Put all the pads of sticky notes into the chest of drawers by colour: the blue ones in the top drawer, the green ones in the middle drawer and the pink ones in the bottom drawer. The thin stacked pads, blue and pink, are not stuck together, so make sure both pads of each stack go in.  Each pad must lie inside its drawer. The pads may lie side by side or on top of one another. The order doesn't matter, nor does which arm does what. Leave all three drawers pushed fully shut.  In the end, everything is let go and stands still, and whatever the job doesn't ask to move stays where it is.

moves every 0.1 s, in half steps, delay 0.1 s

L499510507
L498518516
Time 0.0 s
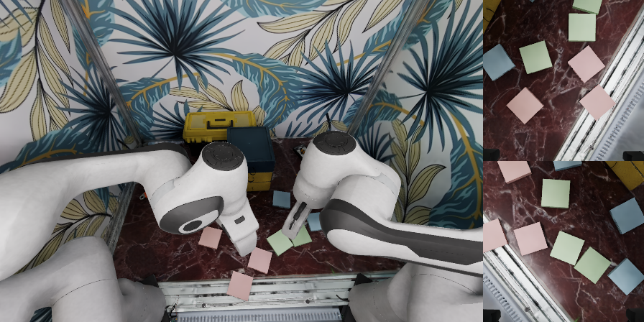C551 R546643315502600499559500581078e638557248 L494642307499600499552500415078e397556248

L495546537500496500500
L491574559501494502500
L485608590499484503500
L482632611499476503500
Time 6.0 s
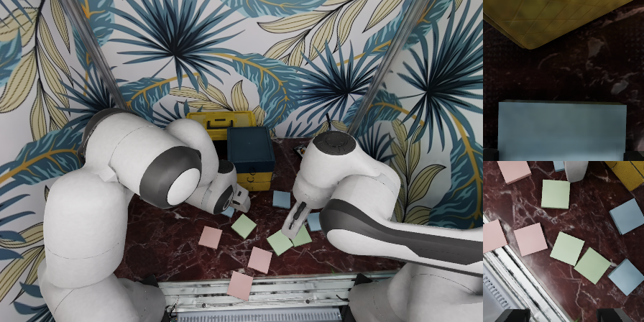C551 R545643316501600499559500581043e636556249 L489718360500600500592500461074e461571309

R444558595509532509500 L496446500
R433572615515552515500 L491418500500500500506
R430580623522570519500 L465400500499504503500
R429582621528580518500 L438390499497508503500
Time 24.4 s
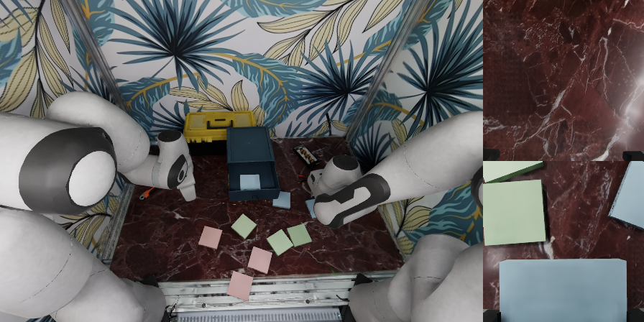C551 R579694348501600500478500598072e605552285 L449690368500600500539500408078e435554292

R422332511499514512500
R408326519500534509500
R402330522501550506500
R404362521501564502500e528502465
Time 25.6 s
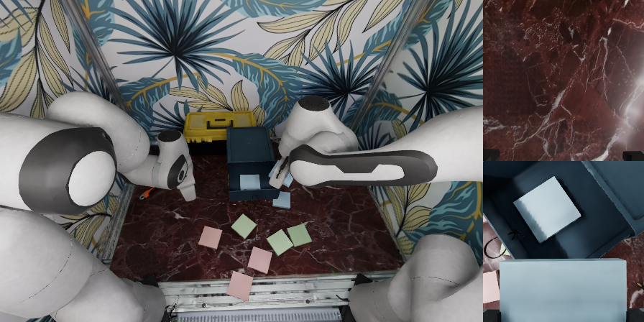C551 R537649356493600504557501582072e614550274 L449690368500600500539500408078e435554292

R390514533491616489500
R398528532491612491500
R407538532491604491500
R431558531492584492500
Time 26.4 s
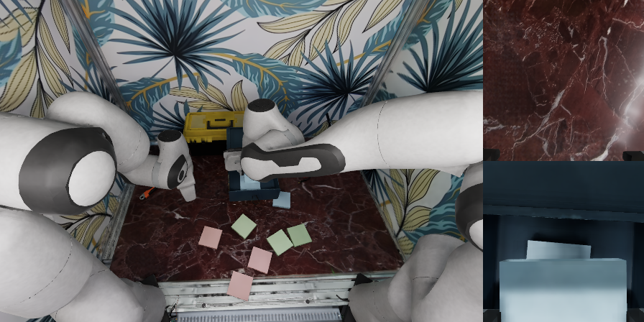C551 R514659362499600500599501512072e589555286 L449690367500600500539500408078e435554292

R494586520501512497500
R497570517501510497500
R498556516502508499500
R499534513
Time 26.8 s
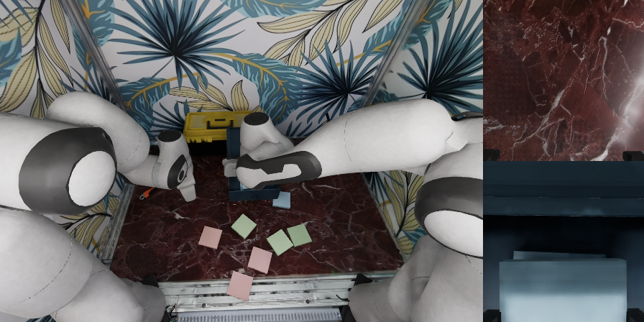C551 R513671364500600499600500508072e582558289 L449690367500600500539500408078e435554292

R498516510
R499506507500504500506
R499500507500504500506
R500500504500504500505
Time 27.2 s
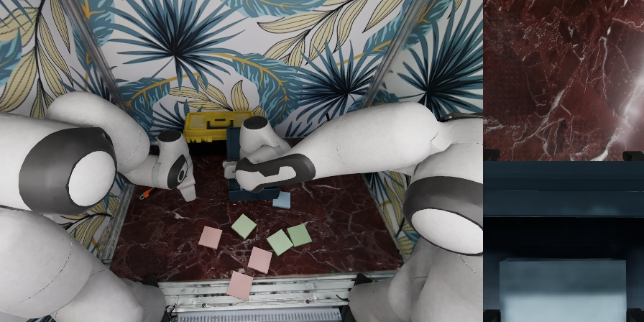C551 R513674365500600500600500508074e580559291 L449690367500600500539500408078e435554292

R502500504
R501496502
R500492500
R499492498
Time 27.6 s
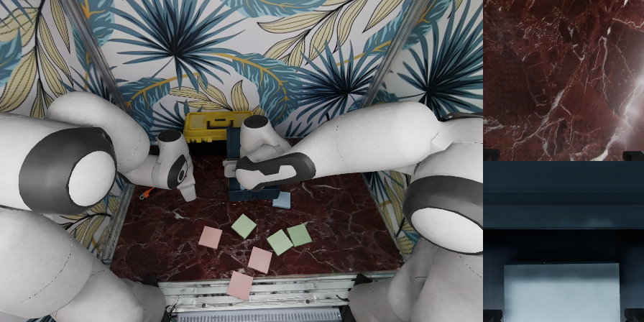C551 R513674366500600500600500507076e580559291 L449690367500600500539500408078e435554292

R501494497
R503496497
R502496495
R502496495
R502496495
R502496495
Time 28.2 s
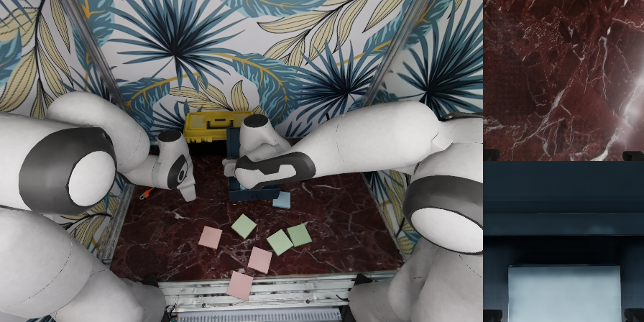C551 R513673366500600501600500507076e580559291 L449690367500600500539500408078e435554292

R503496497
R504496498
R504496498
R504496498
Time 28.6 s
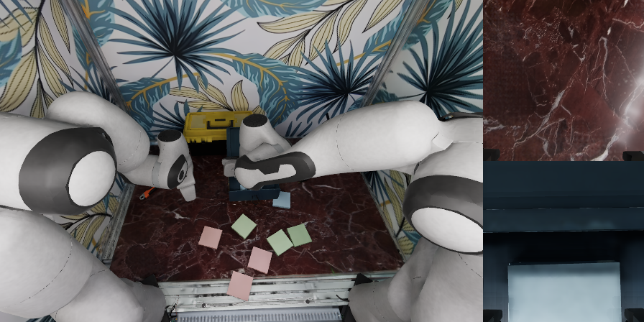C551 R513673366500600500600500506076e580559291 L449690368500600500539500408078e435554292

R502496499
R502498499
hold
hold
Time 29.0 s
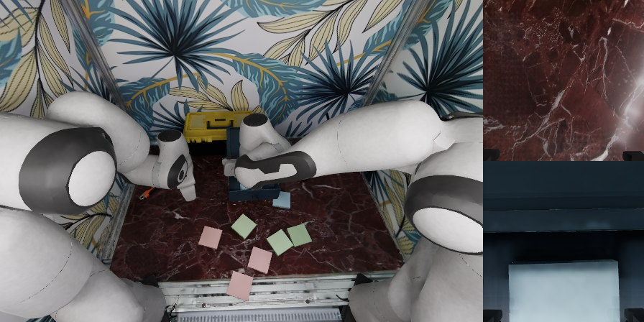C551 R513672366500600500600500506076e580559291 L449690368500600500539500408078e435554292

hold
hold
R503488497
R502476495
R502446490
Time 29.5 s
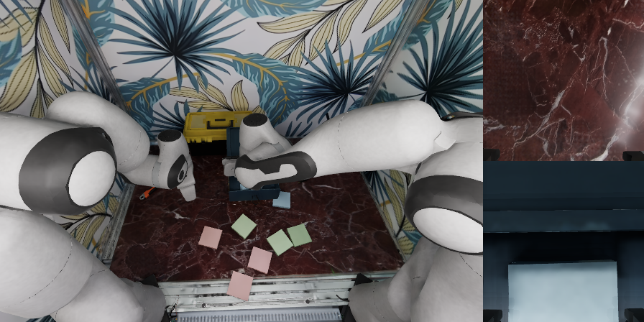C551 R513672366501600500600499506076e581559290 L449690368500600500539500408078e435554292

R502420486
R505402478501496502489
R509396472501492502489
R531416458505478502500
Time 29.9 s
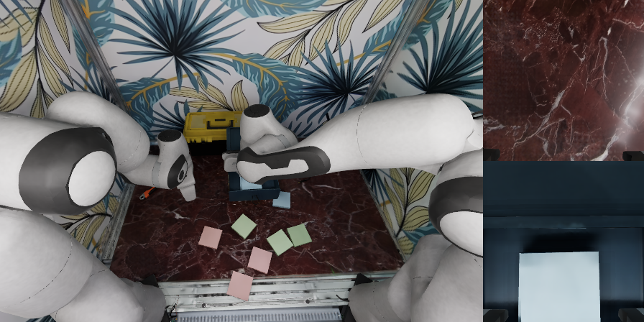C551 R514662364501600500600499507064e587556287 L449690368500600500539500408078e435554292

R550440445508464503506
R589480425513438505500
R621510407515416509500
R632538413517406514513
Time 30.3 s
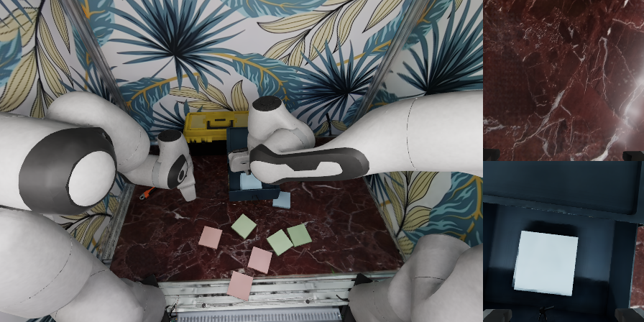C551 R521652358501600505597497526064e599552280 L449690368500600500539500408078e435554292

R636552422516406517513
R620558445515418519507
R599556462513428518500
R579556480511440519500
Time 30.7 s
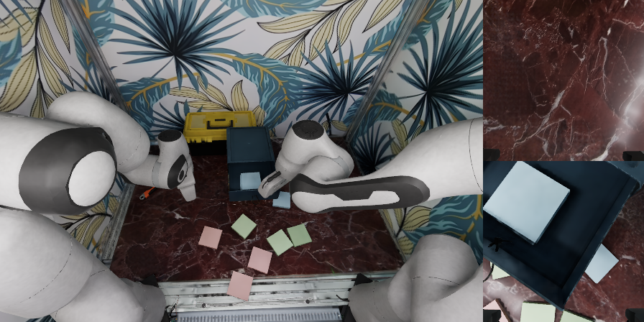C551 R539659349493599511577498564077e615550273 L449690368500600500539500408078e435554292

R564556496510446517500
R553556505509454516500
R542556512508458514500
R533556516506464513500
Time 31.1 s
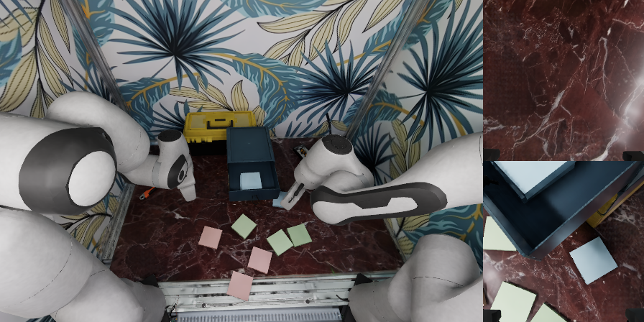C551 R550667348483598512558500581077e622551273 L449690368500600500539500408078e435554292

R528560523506466513500
R525566531507470510500
R526570539508470508500
R523568542509474505500
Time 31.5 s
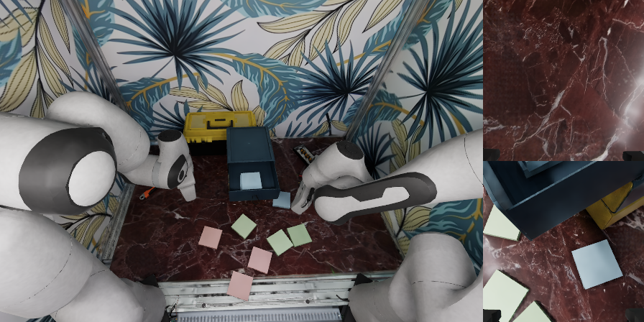C551 R555675350474596510544503590077e622551279 L449690368500600500539500408078e435554292

R523564547510476502500
R518554551511480500500
R514548557513480499500
R514554566513480501500
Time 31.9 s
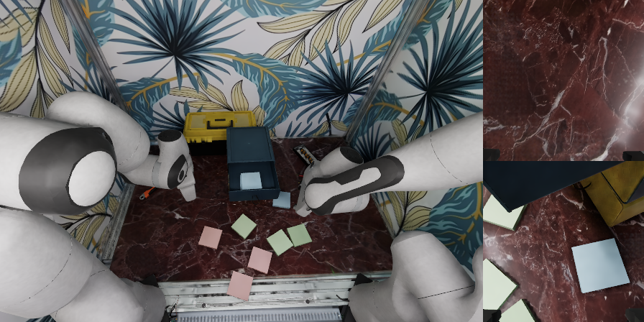C551 R557685352469595506534505594077e618553290 L449690368500600500539500408078e435554292

R515562572512478503500
R506584578510476507500e512566635
R501608581508474508500e520588658
R490620570506478508500e512600659
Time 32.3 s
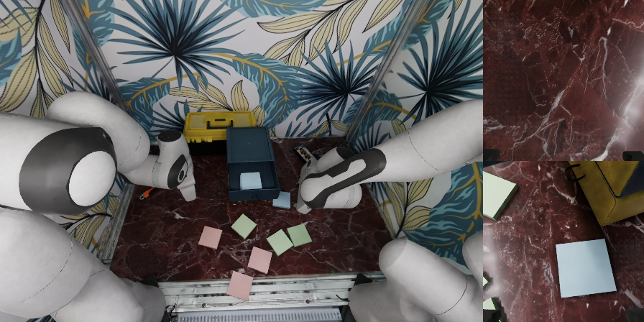C551 R559692360469595507525501597077e616558302 L449690367500600500539500408078e435554292

R479624557504484509500
R477600543503490507500
R481572537506494504500
R489538535509496500500
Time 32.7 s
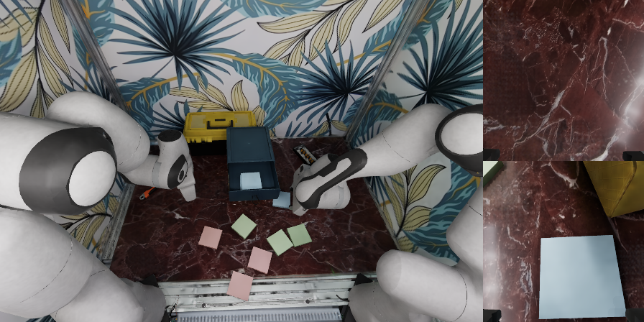C551 R556708364465594502518504598077e617570320 L449690368500600500539500408078e435554292

R500514535511496500500
R506502532513496499500
R509496531512498497500
R511496530510498498500
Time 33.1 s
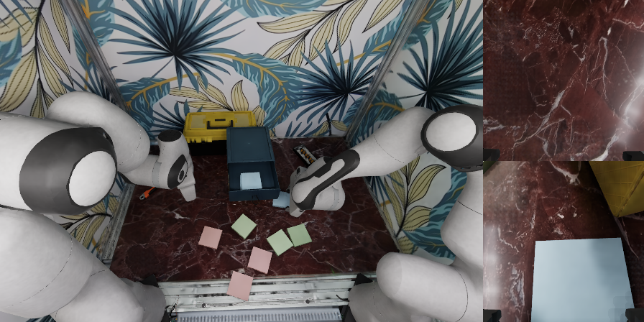C551 R554712365464593502517505598077e616574325 L449690368500600500539500408078e435554292

R510498528510498498500
R510498522508498499500
R506498515505498498500
R502498505
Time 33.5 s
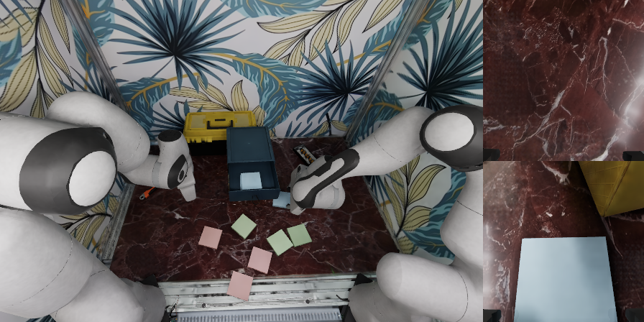C551 R555712368464593505516501599077e616574325 L449690368500600500539500408078e435554292

hold
hold
hold
hold
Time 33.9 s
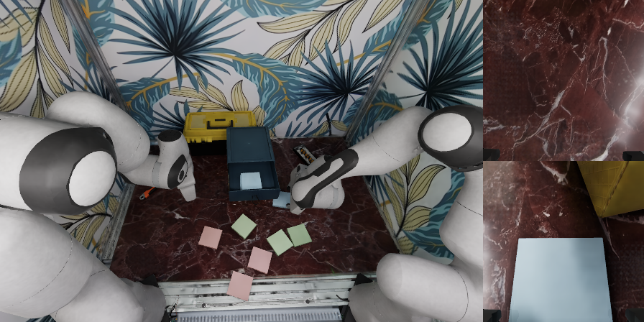C551 R555712369465593505515500599077e616574325 L449690368500600500539500408078e435554292

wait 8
R500500496
R499504494
R499508494
R498510496
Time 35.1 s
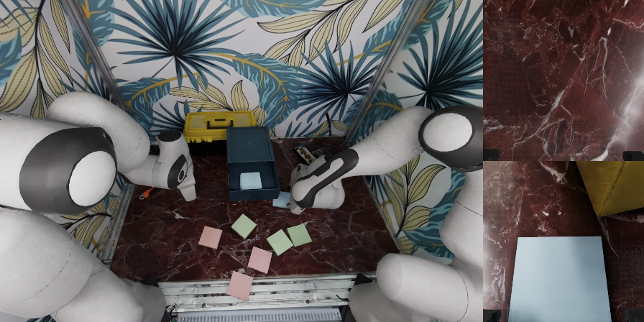C551 R556712368465593505516500599077e615574325 L449690368500600500539500408078e435554292

R499512498
R497512499
R496514500
R496512500
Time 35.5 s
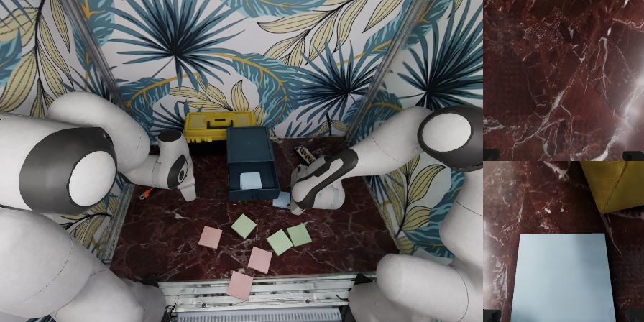C551 R556712368465594505515500599077e615574325 L449690368500600500539500408078e435554292

R496512502
R496510502
R496510502
R495510502
R495510502
R495510502
R495508502
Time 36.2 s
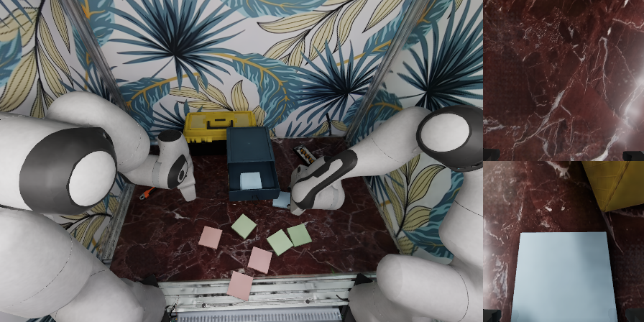C551 R556713368466594505515500599077e615574325 L449690368500600500539500408078e435554292

R497506503
R497504503
R498502505
R498500505
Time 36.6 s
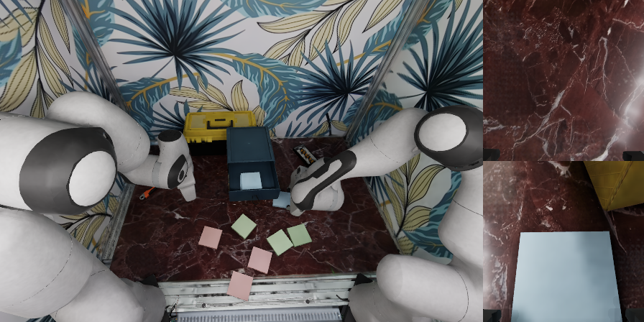C551 R556714367465594505516500599077e615575326 L449690368500600500539500408078e435554292

hold
hold
hold
hold
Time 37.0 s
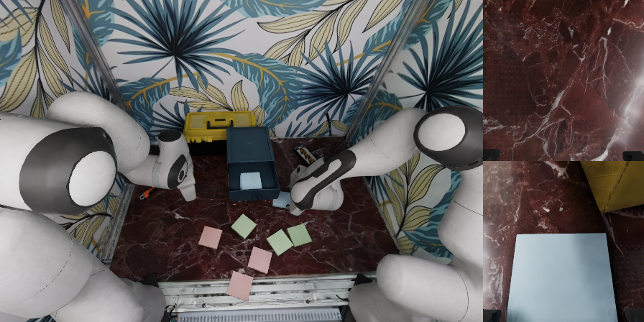C551 R555714368465593505516500599077e615576327 L449690368500600500539500408078e435554292

hold
R501502497
R501504497
R501506497
R501508497
R499508498
R500508500
R498508501
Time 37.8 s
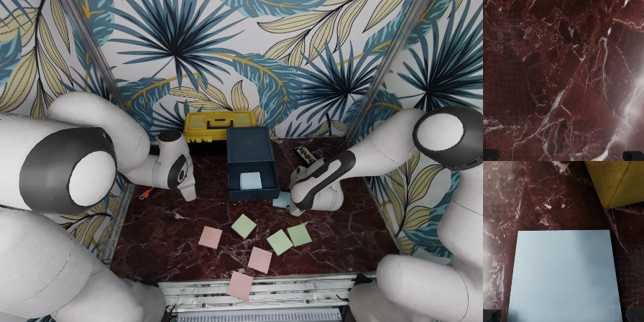C551 R556715368465593505515501599077e615576327 L449690368500600500539500408078e435554292

R499508503
R499508503
R499510503
R499512503
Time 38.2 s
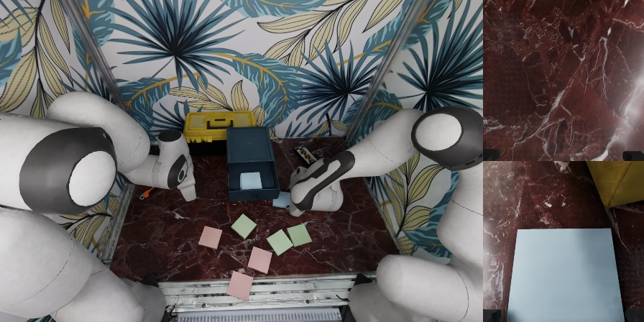C551 R556715367465594505515500599077e615576328 L449690368500600500539500408078e435554292

R499514503
R499514503
R499512503
R497508503
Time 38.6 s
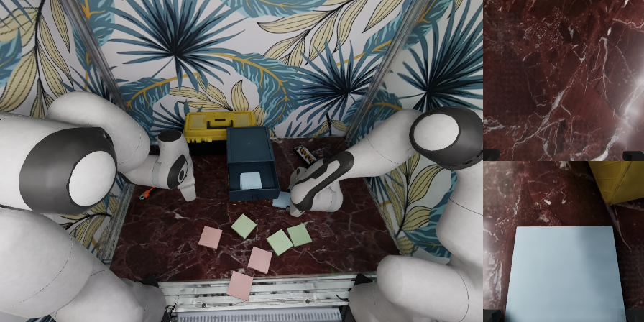C551 R556716367465594505515501599077e614577328 L449690368500600500539500408078e435554292

R497504503
hold
hold
hold
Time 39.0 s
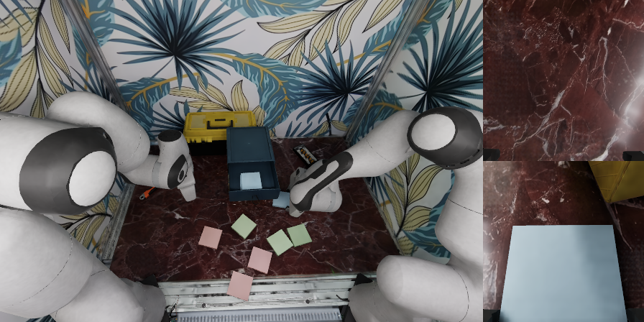C551 R555717368465593505516501599077e615578329 L449690368500600500539500408078e435554292

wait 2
R502498499500500500492
R502498499500500500492
R502498499500500500494
R502498499500500500495
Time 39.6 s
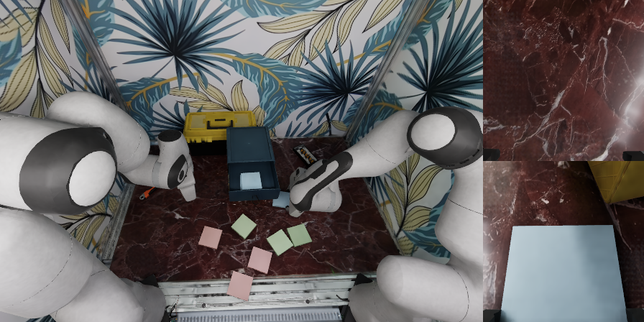C551 R555717368465593505516500599075e615578329 L449690368500600500539500408078e435554292

R502498499500500500495
R502494499500500500505
R502492499
R507480497
R514468496
R549458491
R584450482
R607454474
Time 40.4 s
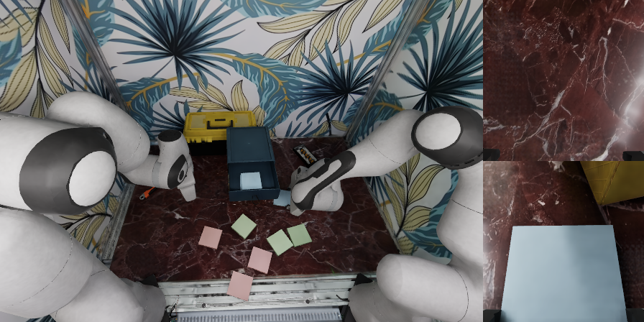C551 R558715369464593507516499599075e618577328 L449690368500600500539500408078e435554292

R613462469
R585472469
R553480472
R523484477
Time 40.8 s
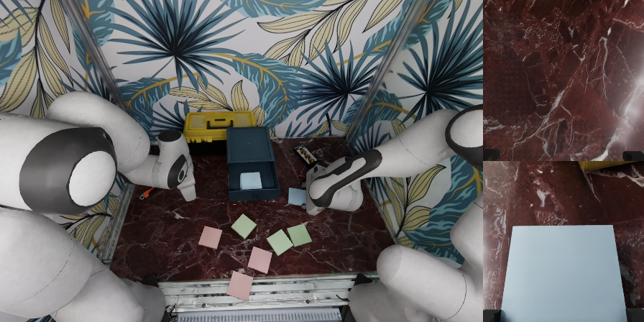C551 R573712367464593507517499598075e628573322 L449690368500600500539500408078e435554292

R504484481
R500486485
R501486487
R503488488
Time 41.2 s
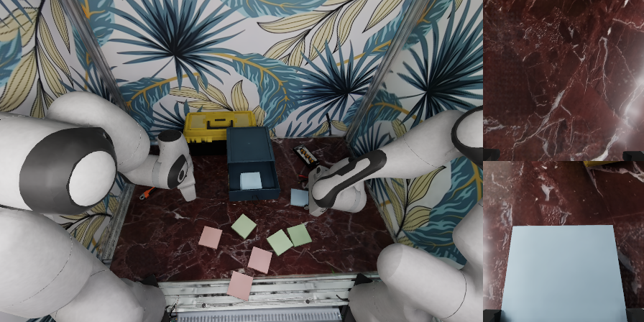C551 R574711366464593507517499599075e630572320 L449690368500600500539500408078e435554292

R505488487
R504488489
R506490493
R503494497
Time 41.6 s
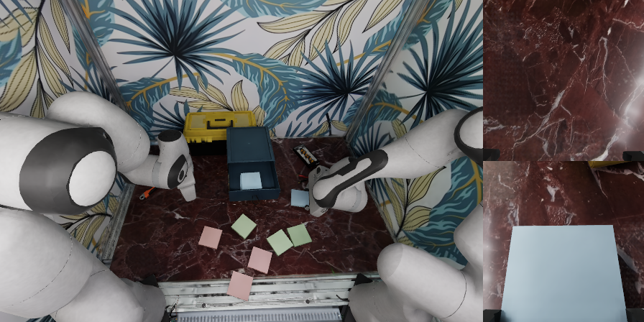C551 R574710365464593506515500599075e630571319 L449690368500600500539500408078e435554292

hold
hold
hold
R498502501
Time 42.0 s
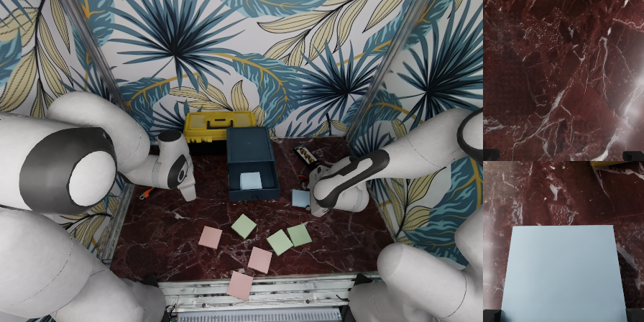C551 R575709365465594505515500599075e629570318 L449690368500600500539500408078e435554292

R496502502
R496502502
R496502502
R496502502
R496502502
hold
R489494500
R481484502
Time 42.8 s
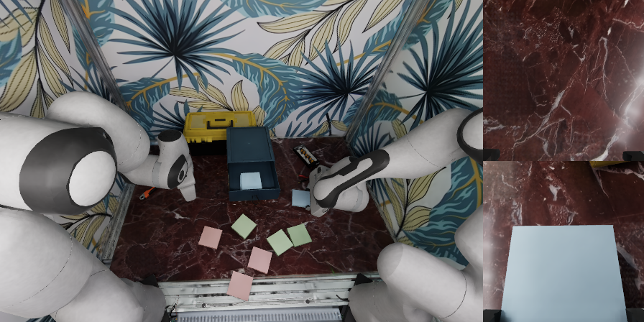C551 R575709365465594505515500599075e629570318 L449690368500600500539500408078e435554292

R465454509502512504500
R457426517502522504500
R462382539503546507500
R475352553505566506500
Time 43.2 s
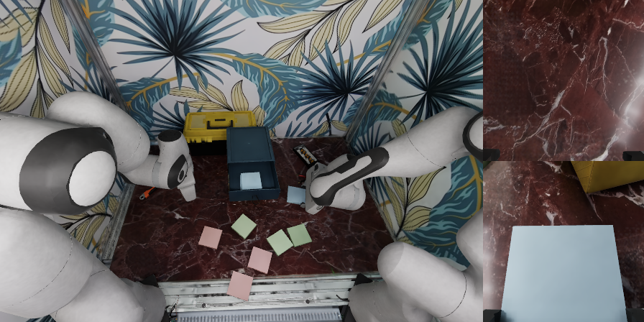C551 R568703366461592508523501597075e629567315 L449690368500600500539500408078e435554292

R493344553506578504500
R507352545504584500500
R514384527503576497500
R515414515502568495500
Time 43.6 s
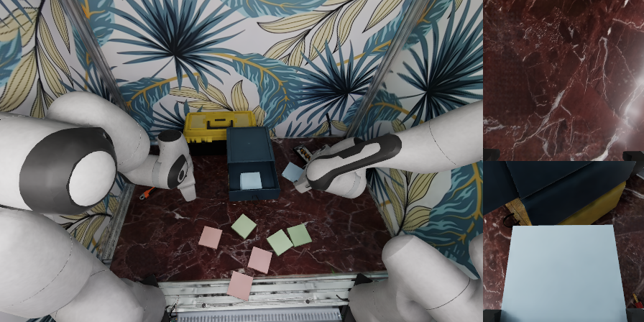C551 R562679376460588526558503581075e625558300 L449690368500600500539500408078e435554292

R514444507500554491500
R513464505500544491500
R510476507500538491500
R506478508499534494500
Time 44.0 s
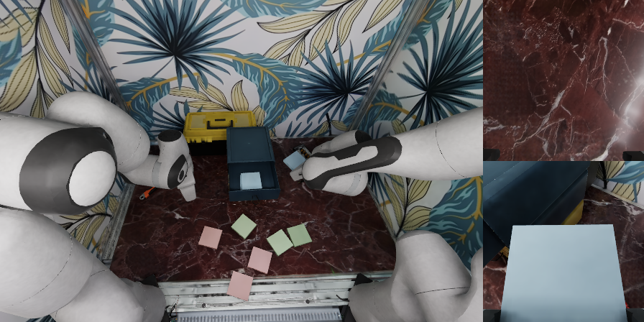C551 R562667377468587537578502562075e615552286 L449690368500600500539500408078e435554292

R500474509500532496500
R495468509501532497500
R488462508502534499500
R482456508504538498500
